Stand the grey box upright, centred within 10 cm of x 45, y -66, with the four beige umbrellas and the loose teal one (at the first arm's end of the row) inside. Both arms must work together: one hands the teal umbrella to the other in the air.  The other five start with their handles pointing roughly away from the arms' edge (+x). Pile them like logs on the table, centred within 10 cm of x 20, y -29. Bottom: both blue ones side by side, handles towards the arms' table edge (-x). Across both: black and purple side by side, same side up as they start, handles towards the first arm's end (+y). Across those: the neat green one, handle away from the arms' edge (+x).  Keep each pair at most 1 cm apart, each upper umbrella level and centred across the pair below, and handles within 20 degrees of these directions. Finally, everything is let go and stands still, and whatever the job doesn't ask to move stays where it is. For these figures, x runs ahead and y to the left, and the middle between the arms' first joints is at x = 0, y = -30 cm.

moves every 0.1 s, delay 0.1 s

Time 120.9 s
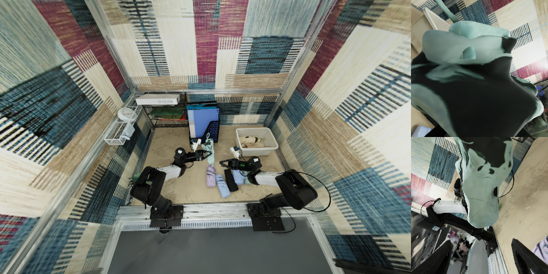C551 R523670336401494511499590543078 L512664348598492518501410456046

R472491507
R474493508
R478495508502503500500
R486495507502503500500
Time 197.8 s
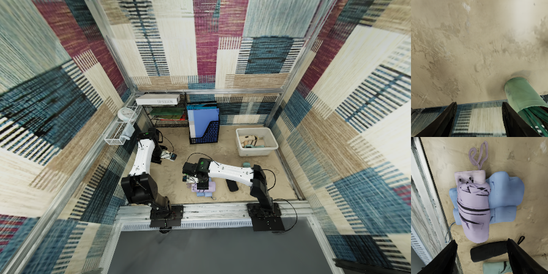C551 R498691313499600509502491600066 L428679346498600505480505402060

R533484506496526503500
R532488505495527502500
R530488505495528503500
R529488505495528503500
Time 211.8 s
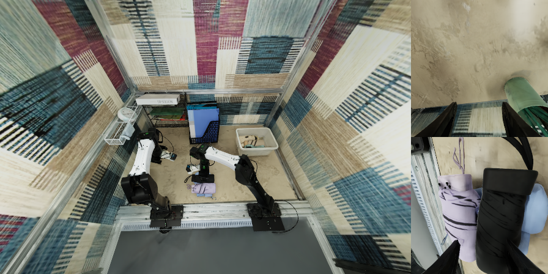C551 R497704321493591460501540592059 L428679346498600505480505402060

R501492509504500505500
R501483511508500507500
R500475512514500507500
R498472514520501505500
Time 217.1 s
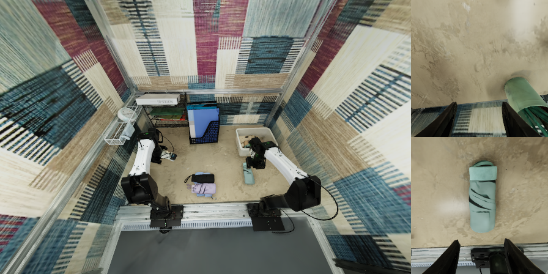C551 R580694337500600500600500496059 L428679346498600505480505402060

hold
hold
hold
hold
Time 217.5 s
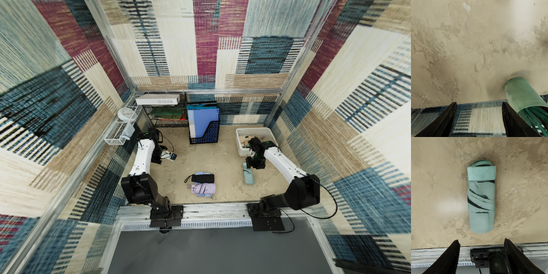C551 R580695338501600499600499496059 L428679346498600505480505402060

hold
R501509500500500501512
R502519500500499501512
R502533499500499501506
R501539500
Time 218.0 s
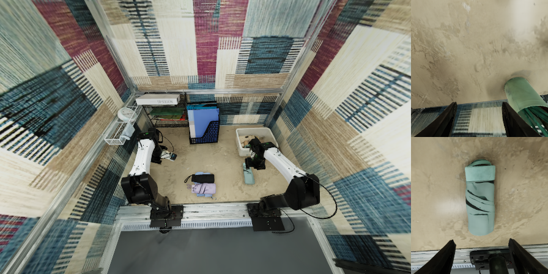C551 R581698337501600498600499495070 L428679346498600505480505402060

R499529503
R498525507503498501500
R497522509504498501500
R498524505502498501500
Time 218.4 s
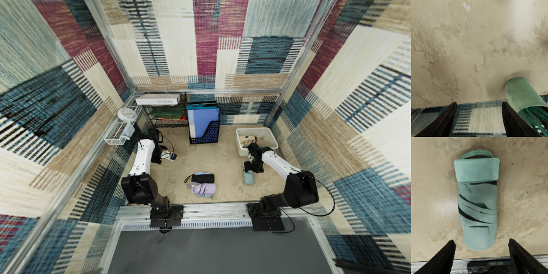C551 R581708336501600497600499494070 L428679346498600505480505402060

R498519503
R498515504502498501500
R498512504502498501500
R498512502
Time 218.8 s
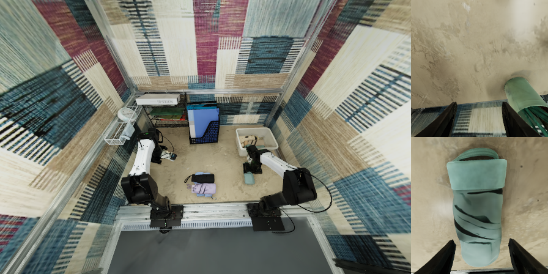C551 R581714337501600498600499494070 L428679346498600505480505402060

R499512501
R499511500
R499511500
R499511500
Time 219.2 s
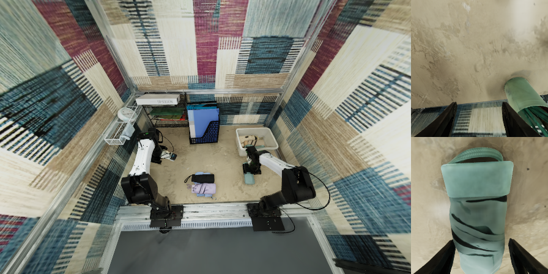C551 R581717337501600498600499494070 L428679346498600505480505402060

R499508500
R499505499
R499502499
R499502498
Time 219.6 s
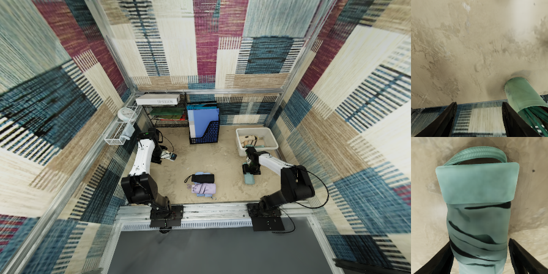C551 R581719338501600499600499494070 L428679346498600505480505402060

R499502498
R499502498
R499501498
hold
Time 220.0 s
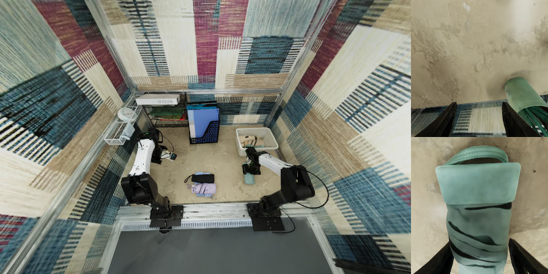C551 R581719337501600499600499495070 L428679346498600505480505402060

hold
hold
L511499491501499499460
L522498483502498498460
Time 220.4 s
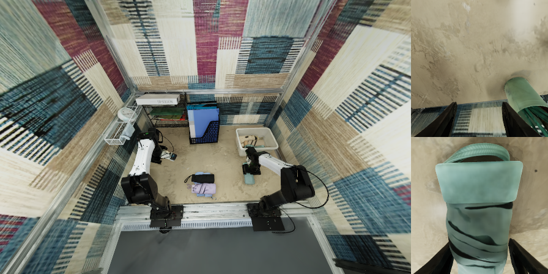C551 R581719337501600499600499496070 L428679346498600505480505402050

L532497475503497497460
L536496473504495496480
L536498473503494495494
L536500472502493495500
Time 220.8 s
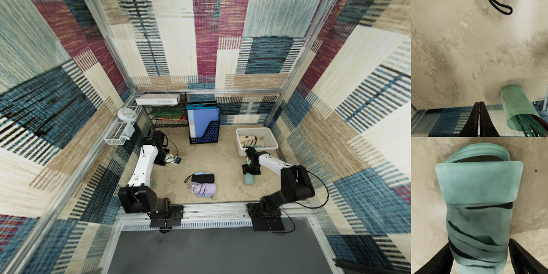C551 R581719337501600499600499496070 L438677339499600510479509403000

L536501472501492495500
L536501472501491495500
L525501480500491496500
L524505480500491497500
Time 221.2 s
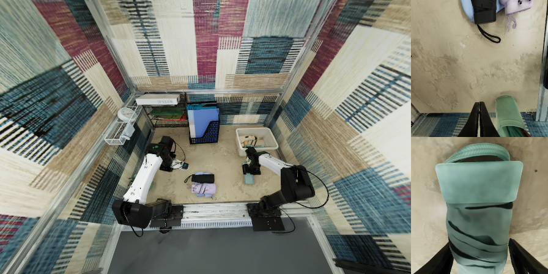C551 R581719337501600499600499496070 L450676330503599513480513403000

L527508479499491497500
L533510474499492498500
L522506484500491498500
L519510485499489500500
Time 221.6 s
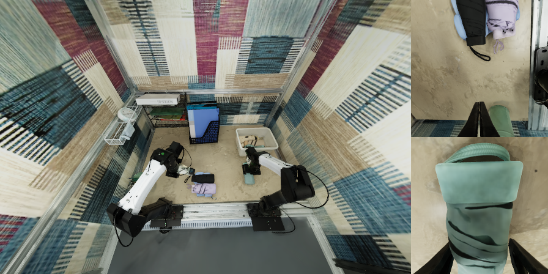C551 R581719337501600499600499496070 L460677322506599512481513403000

L521515485498489501500
L529519478497491501500
L521514486499491501500
L521515489499489501500
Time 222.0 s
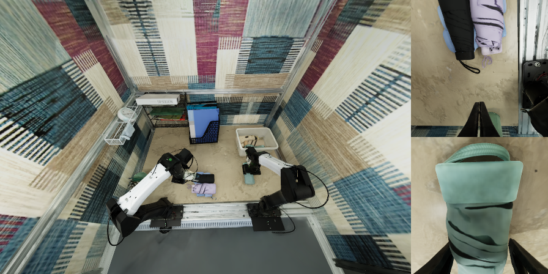C551 R581719337501600499600499496070 L468681314504600508484509402000

L524517488499489501500
L530522483497491501500
L523519488498491501500
L524518489499490500500
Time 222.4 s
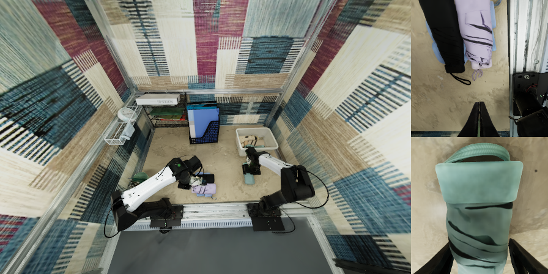C551 R581719337501600499600499496070 L476686307502600505487505401000

L528519487499490500500
L532522483498492501500
L526519488498492501500
L523517490498491500500
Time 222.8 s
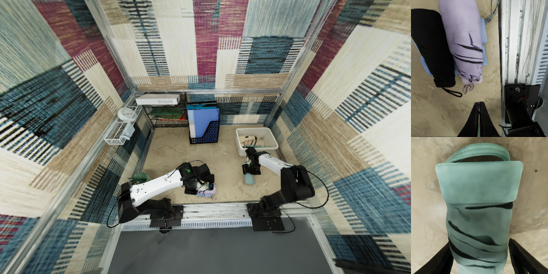C551 R581719337501600499600499496070 L484690302500600503490503401000

L521514490499492499500
L520514489498493500500
L518514490498495500500
L515512493498495500500
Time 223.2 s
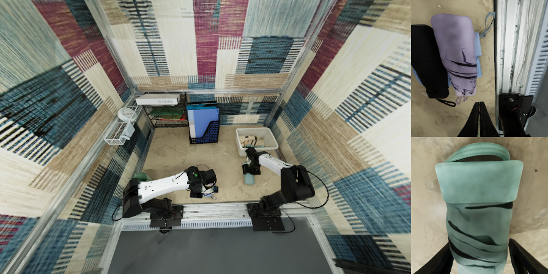C551 R581719337501600499600499496070 L490694298499600501494501400000

L513510495499495499500
L512509495499496499500
L512508495499496499500
L511509495499497500500
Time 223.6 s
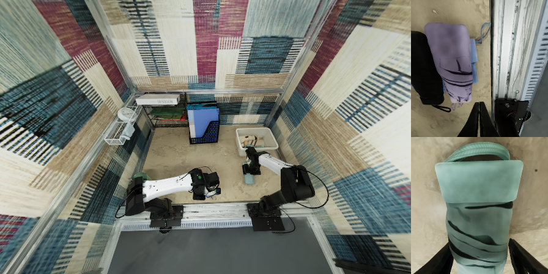C551 R581719337501600498600499496070 L493696296499600500497500400000

L511508495
L510507497
L508505499
L507504500
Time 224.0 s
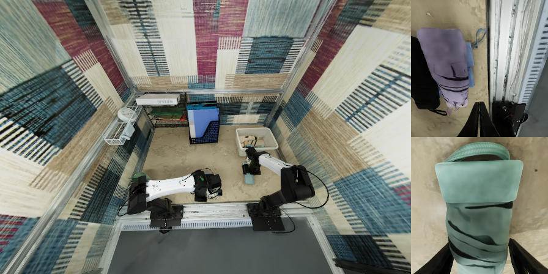C551 R581719337501600498600499496070 L494697294498600499498499400000

L506503500
L505503500
L505503501
L505503501
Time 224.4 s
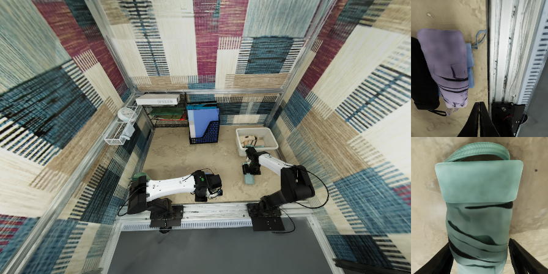C551 R581719337501600498600499496070 L495697294499600500499499400000

L504503501
L503502500
L502501500
hold
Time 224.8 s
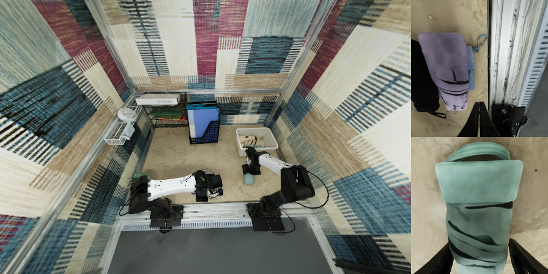C551 R581719337501600498600499496070 L496698294499600500499500400000

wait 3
L499505501
L499510501
L499518502
L498524503
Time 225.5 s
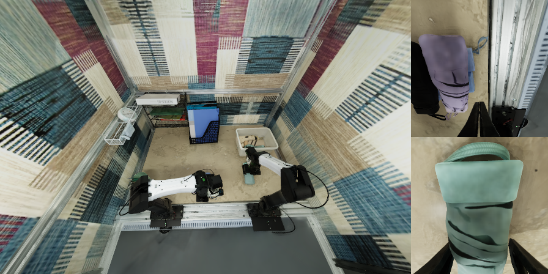C551 R581719337501600498600499496070 L496699294500600500500500400000

L499526504
L501527505
L502524506
L502522506
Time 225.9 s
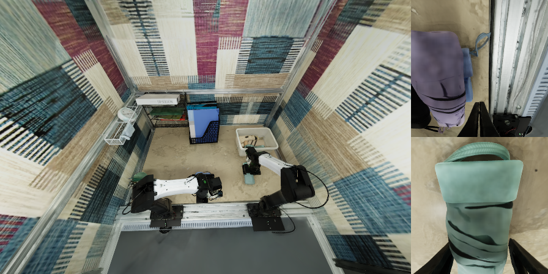C551 R581719337501600498600499496070 L495707294498600499500499400000

L502516506
L501512505
L501507506
L499504507
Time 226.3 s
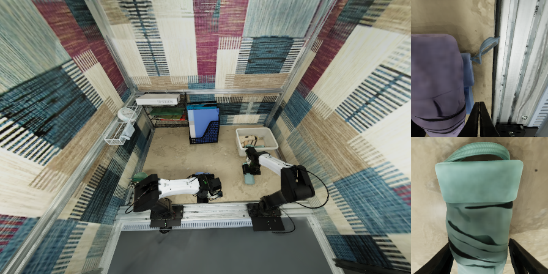C551 R581719337501600498600499496070 L496712295499600499500499400000

L498503509
L498502510
L498501511
L499500512
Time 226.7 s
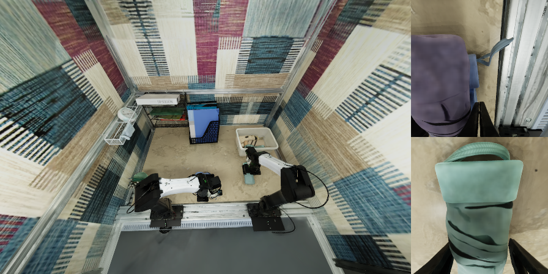C551 R581719337501600498600499496070 L496713297499600499501499400000

L500498512
L502497512
L503496510
L504496508
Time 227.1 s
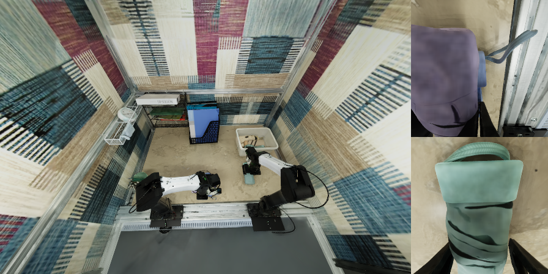C551 R581719337501600498600499496070 L495713300498600499501499400000

L503496506
L503496506
L503490503
L502483499
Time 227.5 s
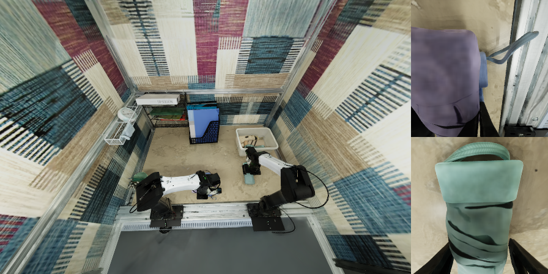C551 R581719337501600498600499496070 L495713300498600499500499400000

L501469493
L499457488
L490448491
L479446496
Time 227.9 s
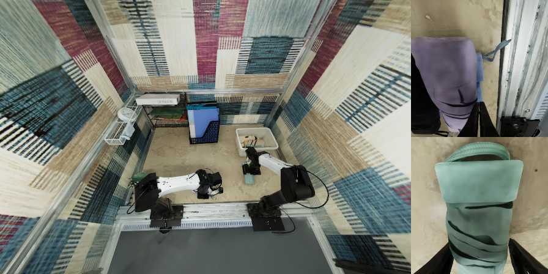C551 R581719337501600498600499496070 L497705299500600499498499400000

L465460506500500502500
L457472514500502504500
L456482517500504504500
L458486519500506504500
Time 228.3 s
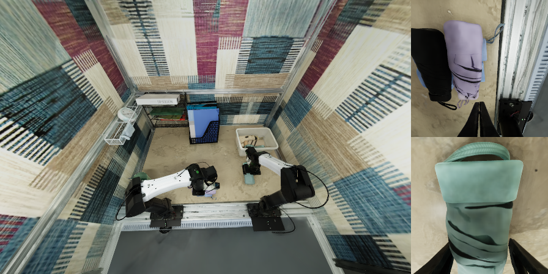C551 R581719337501600498600499496070 L490693302502600500501500400000

L459488521501508503500
L459489523501508502500
L469491515501508502500
L470491514502509502500
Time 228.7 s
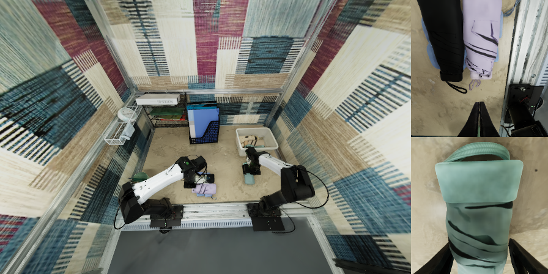C551 R581719337501600498600499496070 L478690310500600500501500400000

L468491517502510501500
L462489523502509501500
L471490517502508501500
L473489516502510501500
